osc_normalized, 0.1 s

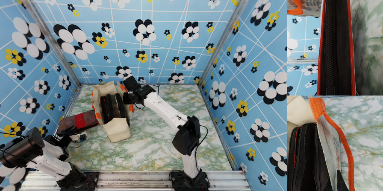R 398 46 216, 46 39 -80, 25 -92 -31, 6. L 293 405 49, 95 -21 -25, -27 -9 -96, 26. Camera -46 -52 798, 64 0 -77, 0 -100 0

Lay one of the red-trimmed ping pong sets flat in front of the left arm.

[0.000, 0.000, 0.000, -0.006, 0.004, -0.003, 1.00, 0.000, 0.000, 0.000, 0.000, 0.000, 0.000, 1.00]
